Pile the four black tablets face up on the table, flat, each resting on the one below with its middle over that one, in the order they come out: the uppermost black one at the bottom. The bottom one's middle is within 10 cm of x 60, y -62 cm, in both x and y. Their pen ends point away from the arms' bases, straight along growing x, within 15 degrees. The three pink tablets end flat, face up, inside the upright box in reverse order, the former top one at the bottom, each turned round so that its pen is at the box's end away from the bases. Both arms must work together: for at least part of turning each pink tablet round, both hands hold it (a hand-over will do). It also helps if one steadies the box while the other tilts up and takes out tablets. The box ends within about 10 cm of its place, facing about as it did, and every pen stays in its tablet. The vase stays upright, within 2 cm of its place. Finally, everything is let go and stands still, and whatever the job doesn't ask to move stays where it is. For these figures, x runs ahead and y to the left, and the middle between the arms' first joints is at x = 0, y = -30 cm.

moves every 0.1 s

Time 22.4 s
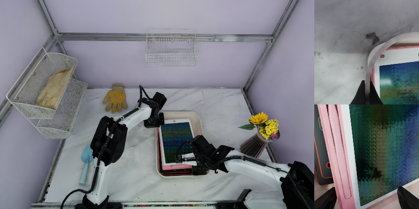C550 R548710340481590538497461592089 L503707385513596524599486502004

R488451523528506508500
R489452522527506509500
R490452522526507509500
R491446521530507509500
R492441519533507509500
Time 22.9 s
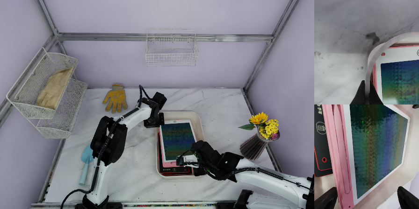C550 R547698340480578559496439580089 L503707385513596524599486502004

R494440521536507509500
R496440524537508509500
R495446526537507508467
R492448527538507508467
R488446537535508511464
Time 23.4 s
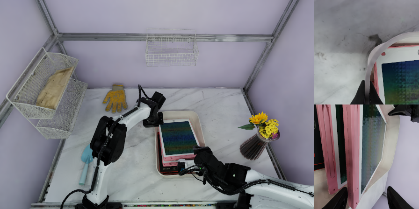C550 R547691339479560577489420560053 L502707386512596525599487504004

R488443546531509514481 L504500499
R488448543525510515481 L508500497
R489459533518508515490 L510500496500504499496
R488477517509503510465 L509500496500504499496
R489488510503500507470 L509500496500503499496
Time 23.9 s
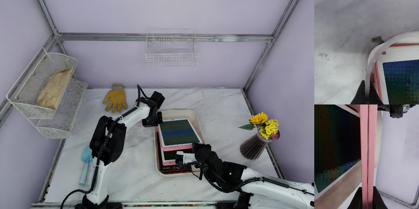C550 R546685347481548585494413548012 L501707387511596525599487506004

R489493507500499505489 L508500497500503499496
R489494506500498505490 L508500497500503499496
R490493507500499505490 L508500497500503499496
R490494506501499505490 L508500497500503499496
R490494506501499505490 L508500497500503499496
R490494506501499504490 L508500497500503499496
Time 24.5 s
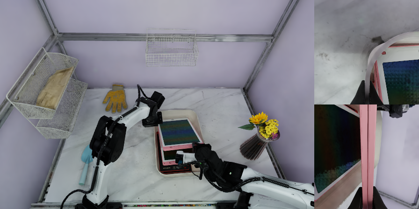C550 R546685348481548585495413548011 L501707387511596525599487506004

R490484502501499504490 L508500497500503499496
R490474497501499505490 L507500497500503499496
R490475497501499505490 L507500497500503499496
R491478498502499505490 L506500498
R490481500503498506490 L503500500
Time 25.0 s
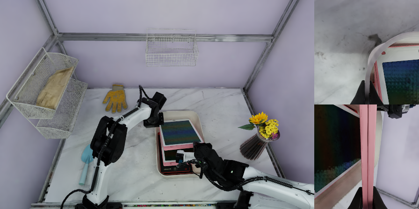C550 R547683347483551584494414551011 L502707386511596525599487504005

R489482502504498506490
R488483502504498506490
R488483502504498507490
R489483502504498506490
R489484502504498507490
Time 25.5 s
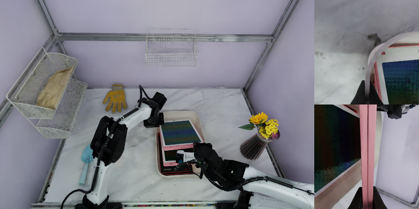C550 R547683347483551584493414551011 L503707386512596525599487503004

R489484503504498507490
R490485503504498507490
R490485503503499507490
R490486503503499507490
R491486503503499507490
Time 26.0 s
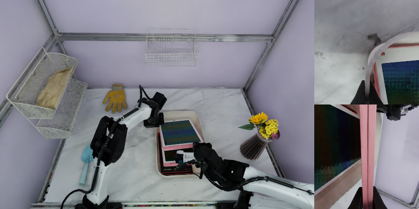C550 R546682346483551584492414550011 L503707386512596525599487503004

R492488503503499507490
R492489503503500507490
R493489503503500507490
R493489503503500507490
R494490503502500507490
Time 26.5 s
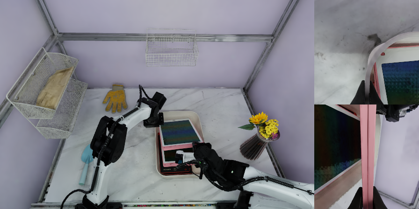C550 R546682346481550584492414550011 L502707386512596525599487502004

R495490503502500506490
R496491503502501506490
R496492503502501505490
R497492503502501505490
R497493503502501504490
R498493503502501504490
R498493503502501504490
R498493503502501504490
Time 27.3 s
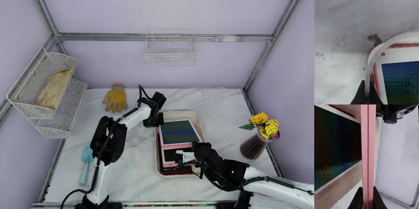C550 R545681346480550584494414550011 L502707386512596525599487502004

R498494503502501503490
R498494504502501503490
R499495504502502502490
R499495503502502502490
R499495503502502502490
R499495503502502502490
R499495503502501502490
R499495503502501502490
R499495503503501502490
R499495503502501502490
R499495503502501502490
R499495503502501502490
R500503498500501502514
R501512492497501502510
R502522489489501500521
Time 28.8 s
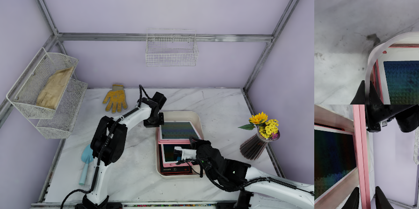C550 R541675347472543586506411546022 L503707386512596525599487502004

R515550484477501488511
R522570483469500479517 L496500502
R527574482471500475510 L495500502
R531573481476500472506 L495500502
R534569480480500471500 L495500502
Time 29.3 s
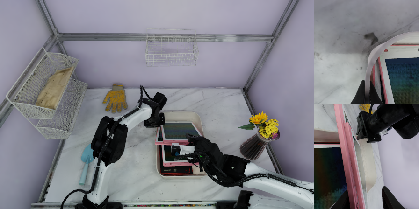C550 R535673347464548580517419557043 L504707385513596524599487501004

R535564482483500471500 L495500502
R535562483485501471500 L495500502
R536568482478500471500 L495500501
R535565483479500473511 L495500502
R534565481474499475511 L496500501
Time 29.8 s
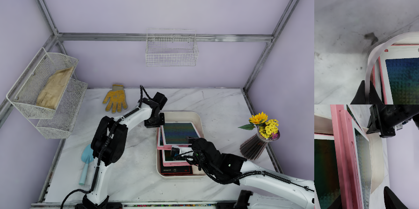C550 R537681346467558574510424564051 L504707385513596524599487501004

R530562479471498479506 L496500501
R528563479466498480512 L497500501
R528563478464498481512 L497500500
R528562475463497482520
R529561473463497483514
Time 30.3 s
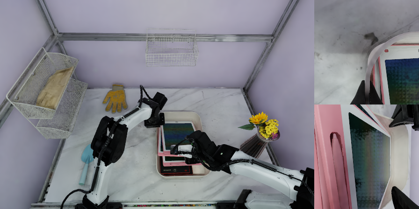C550 R538694348469577555506444582075 L504707385513596524599486501004

R529558472463497484520
R529552472466497485513
R528542472472497486507
R528536469477497486500
R529532468482498485500
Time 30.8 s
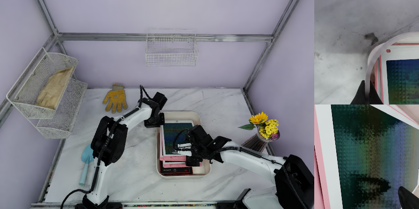C550 R539704347469588536503463593092 L504707386513596524599486501004

R530531468484498485500
R531529469485499485500
R533531469485499483500
R536533469485500482500
R538534469485500480500
R540535468485500480500
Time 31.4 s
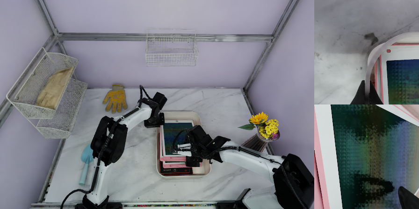C550 R539705347470589535503464593092 L504707386513596525599486501004

R539534469485500480500
R539532469485500481500
R538531469485500481500
R537530469486500482500
R537530470486500482500
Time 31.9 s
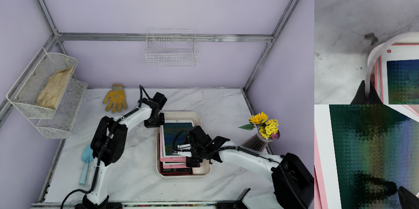C550 R540706347471589535502465593092 L504707386513596525599486501004

R537530470486500482500
R537529469486501482500
R535527469485501483500
R534526469485502484500
R532524470484502485500
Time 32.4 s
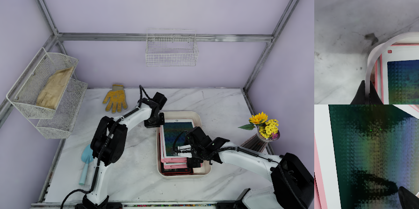C550 R541707347473589536500462593092 L504707386513596525599485502004

R532523470484503485500
R531523469484503485500
R531523469484503485500
R531523470484503485500
R531523470484503486500
R531523470484503486500
R531523469484503486500
R531523469484503485500
R531523469484503485500
R500500500500500500500
hold
R502501498
R502501497
R503500497
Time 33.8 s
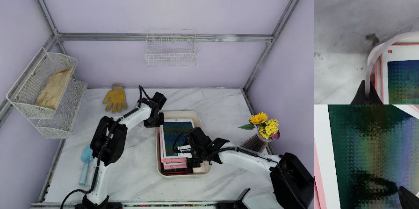C550 R540707348472589537499461592092 L503707386513596525599486503004

R503500496
R503497494498499498500
R503494492497498497500
R504495487496498496500
R506495483494499494500
R507497479492499494500
R508499475489500494500
R508501474487499494500
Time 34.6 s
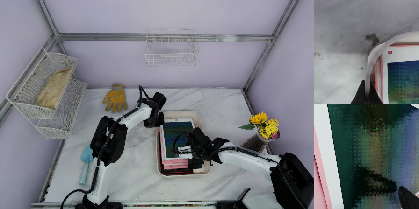C550 R543708346478591535499464593092 L503707386513596525599486503004

R508501473487499494500
R509502475487499494500
R511504475487499494500
R511503479489498495500
R511502482491498496500
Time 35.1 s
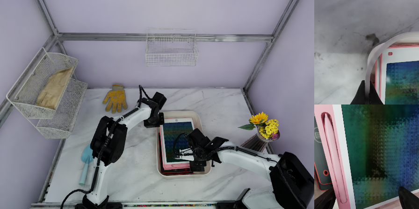C550 R546710342483594529499471596092 L503707386513596525599486503004

R512502483491498496500
R512502483492498495500
R513504483492497495500
R513506484493497496500
R515508484493497496500
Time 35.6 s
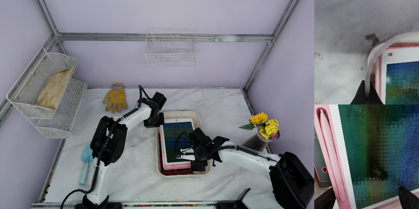C550 R548711342484595527501473596092 L503707386513596525599486503004

R514507484493497496500
R512507483494496495500
R512507483494496494500
R512506483494496494500
R512506483494496494500
R512506483494496494500
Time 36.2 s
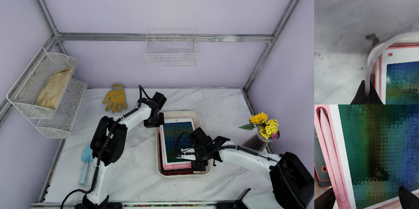C550 R548711342483595527500473596092 L503707386513596525599486503004

R512506484494497494500
R511506485494498495500
R510506485494499495500
R510506485493499496500
R509506486494499496500
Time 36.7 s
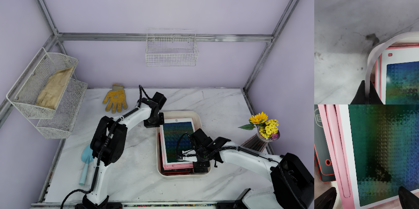C550 R550712341486596525498474597092 L503707386513596525599486503004

R503502492496500499500
R502502492496500499500
R502502492496500499500
R502502493496500499500
R502502493496500499500
R502501494497500499500
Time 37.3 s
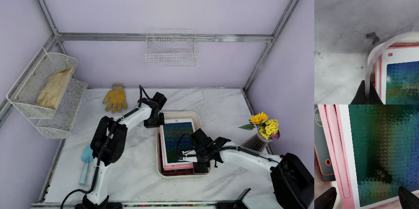C550 R550712340486596524498475597092 L503707385513596524599486502004

R502501495
R502501496 L501500502
R501501498 L501500502
R501501498 L501500503
L501500503
L501500502
L501500502
L501500502
L501500502
L501500502
R502506500502500500500 L501500502
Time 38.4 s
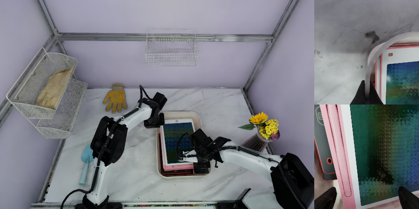C550 R551712339487596523498477597092 L504707385513596524599486502004

R502511501504500501500 L501500502
R502511504505500501500 L501500502
R501512506505500500500 L501500502
R499507513509500499500 L501500502
R498498520513501500500 L500500503
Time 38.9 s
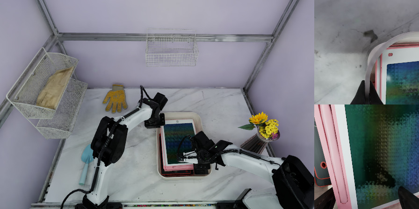C550 R550713340483595527499472596091 L504707384513596523599486501004

R496491524517502500500 L499500504
R495486527521503501500 L499500504
R494472527526503503500 L499500504
R493459527530505504500 L499500503
R495453525530505505500 L499500503
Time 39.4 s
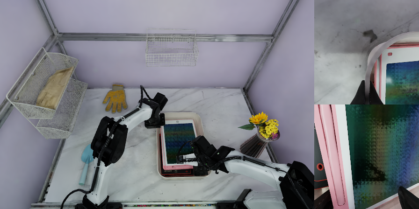C550 R550712340483591539497460592091 L505707384513596523599486501004

R497451525529507504500 L498500503
R498451525528508505500 L498500504
R499449525529509505500 L497500504
R500442523532509505500 L497500504
R499436522536508506500 L497500503
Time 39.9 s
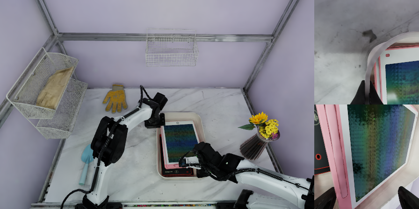C550 R552701339486581557494441581091 L504707384514596523599486500004

R494431524539508508489 L498500503
R492427527542508511489
R488430532540507512469
R487431537539507514475
R484434537534507516469 L503500499
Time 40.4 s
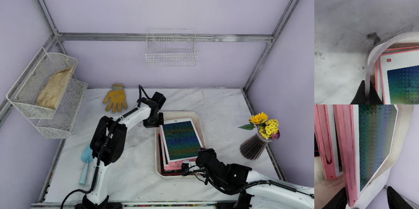C550 R555694339489564576486423562053 L503707385513596524599486502004

R482437533529507519482 L505500498
R480439537525506520490 L504500498
R480442541523505520500 L502500499
R480451537520504519490 L502500499
R478457529517502518491 L502500499
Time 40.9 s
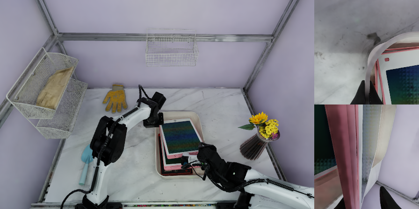C550 R555690346492555583488416554033 L503707386513596524599486502004

R476468519511499516465 L502500499
R478475514507498514469 L502500499
R479476513507498514488 L502500499
R483489505503496507500 L502500499
R483489505503496507500 L502500499
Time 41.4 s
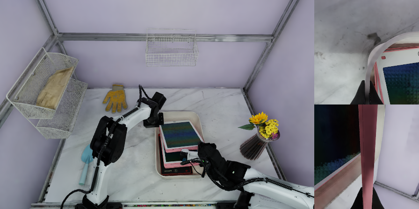C550 R554686349490550586495413550006 L503707386512596524599487502004

R483489505503496507500 L502500499
R483489505503496507496 L502500499
R484477500503496507496
R484465494503496507496
R484465494503496507496
R486470497503497507496
R490480502503498506496
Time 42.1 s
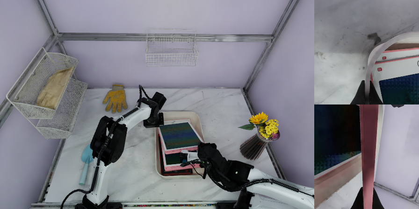C550 R552682346488551585493414551006 L503707386512596524599487502004

R489481505504499507496
R489481505504499507496
R489481505504499507496
R490482505504499507496
R490484505504499507496
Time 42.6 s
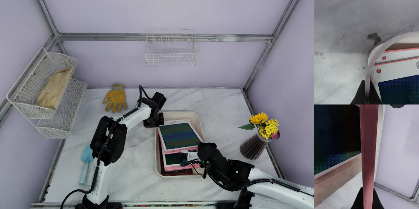C550 R552682346488552585493415551005 L503707386512596524599487502004

R491485505504500507496
R491485505504500507496
R492486504504500507496
R492486504504500507496
R492487504504500507496
R492487504504500507496
R492487504504500507496
R493487504504500507496
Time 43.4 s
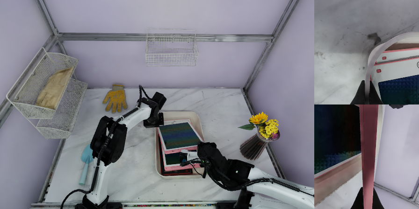C550 R552681346488552585492414551006 L503707386512596524599487502004

R493488504504500507496
R493489503503500507496
R494491502503500506496
R494491502502500506496
R495492502502500505496
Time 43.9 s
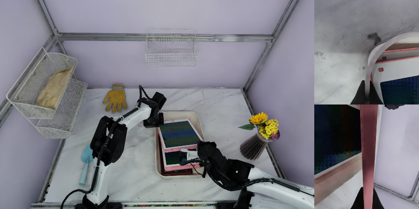C550 R551680347487550586494413549006 L503707386512596524599487502004

R495493501501500505496
R496494501501500504496
R496494501501500504496
R496494501501500504496
R496494501501500504496
R497495501501500504496
R497495501501500503496
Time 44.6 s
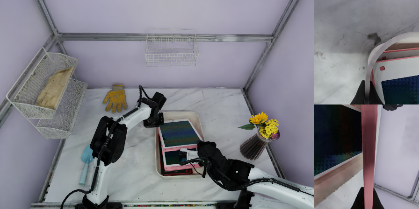C550 R551679347487549586495413549006 L503707386512596524599487502004

R498496501501500503496
R498496501
R499497501
R499497501
R499498501
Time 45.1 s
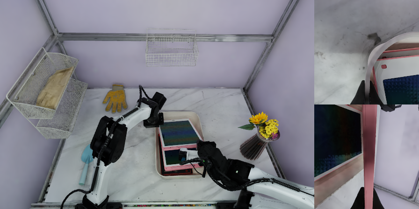C550 R550679347486549586496413549006 L503707386512596524599487502004

R500498501
R500498501
hold
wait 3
R504504501
R507509502503500500496
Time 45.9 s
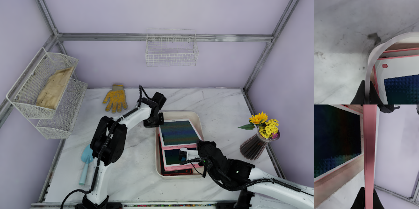C550 R550678347484548586497413549006 L503707386512596524599487502004

R509515501503500499496 L498497499499500499514
R509522500503500498495 L496495498499500499514
R507526498502500496495 L496480495499500499511
R505528498501500495495 L501465492500501497500
R505527497500499494495 L502459491500501497500
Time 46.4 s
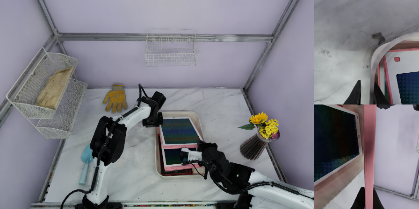C550 R551680348482542589504410543006 L500705385508597524600491503017

R506529496499499492495 L517463498501501495493
R508534494498499490495 L533472505502501494493
R509539493497499488496 L545482510502501493500
R509542492496498487496 L550498512500500493500
R506546491495497486496 L556507511499500492500
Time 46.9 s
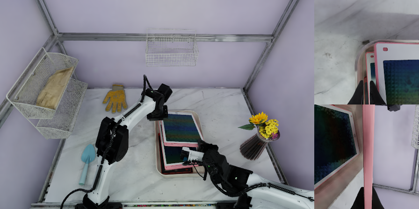C550 R552681349484536592510408537005 L506695389507596528600492503009

R503546490494495486496 L564507512500501490500
R500542489493493486496 L566514510500502488491
R498538488492492486496 L566525506499503487491
R497535488492491487496 L557525499498504487500
R497532489492492488496 L549530495498504487500
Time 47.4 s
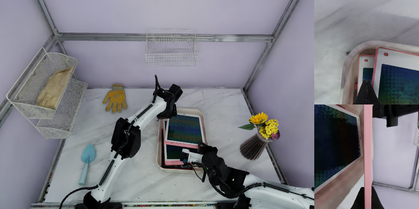C550 R553685349487535593508407536005 L517700396505595531600493506000

R498529490493492489496 L544532493498505487500
R498527490493493490496 L542530492498505487500
R500524491494494491496 L539529491497506488500
R500518493495496493496 L538526493498506487500
R501515494495497495496 L537522493498506487500
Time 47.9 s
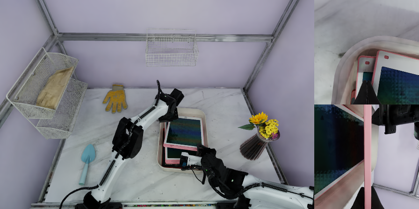C550 R553689348485538591501408539005 L520708396505595532599492507000

R501514495495498495496 L534524491497506488500
R502513496496498496496 L532523488495506489500
R503512496496499496496 L531524486494506490500
R503510496497499496496 L531522485494506490500
R504510497497499496496 L529524484493506491500
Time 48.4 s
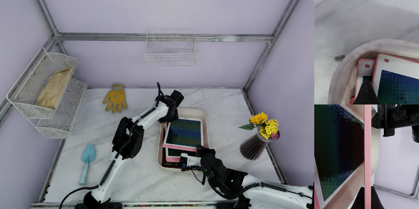C550 R552690347484539591500408540006 L520710397506594533599491507000

R504509497497500496496 L529526483492506491500
R504509497497500496496 L528527482491506492500
R505508498498500496496 L527529481491506492500
R505507498498501496496 L526527481491506492500
R505506499498501496496 L526525481491506492500
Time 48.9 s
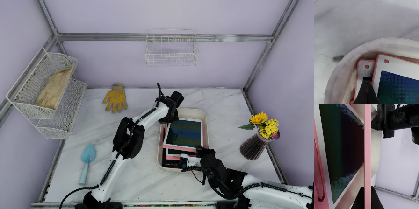C550 R552691347483540590500409541005 L521712397506594533599491507000

R505506499499501496496 L526525481491506492500
R505506499499501496496 L526525481491506492500
R505506499499501496496 L526525481491506492500
R505506499499501496496 L526525481491506492500
R505506499499501497496 L525524481491505492500
R505505499499501497496 L525523481491505492500
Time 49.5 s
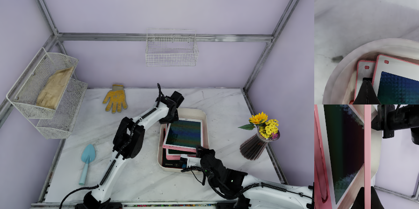C550 R552691347483541590499409541005 L521712397506594533599491507000

R505505499499501497496 L525523481491505492500
R505505499499501497496 L525522481491506492500
R504505499499501497496 L524522481491506492500
R504504499 L524522481491506492500
R504504500 L524522480491506493500
R503503500 L524522480491506493500
R503503500 L524521480491506493500
R503503500 L524521480491506493500
R503503500 L524521480491506493500
R503503500 L524522480491506493500
R503503500 L524521480491506493500
R503503500 L524521480491506493500
R503503500 L524521480491506493500
R503503500 L524521480491506493500
R503502500 L524521480491506493500
R503502500 L523521480491506493500
R502502500 L523521480491506493500
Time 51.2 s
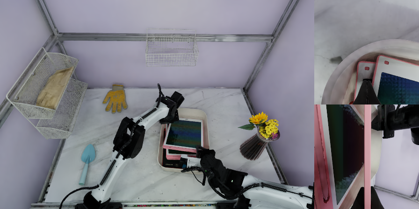C550 R552691347483541590499409541006 L521713397507594533599490507000

R502502500 L523521480491506493500
R502502500 L522521480491506493500
L522521480491506493500
L522520480491506493500
L521520479490506493500
L521520479490505493500
L521520479490506493500
L521520479490506493500
L521520479490506493500
L521519479490506493500
L521520479490505493500
L521520479490505493500
L521520479490506493500
L500500500500500500500
R500500500
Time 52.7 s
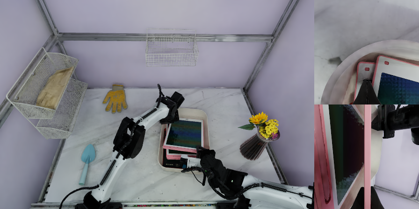C550 R552691347484541590498409541006 L522713398507594534599490507000

hold
L502501499
L502501499
L502501499
L501493498
R500500500 L499485498
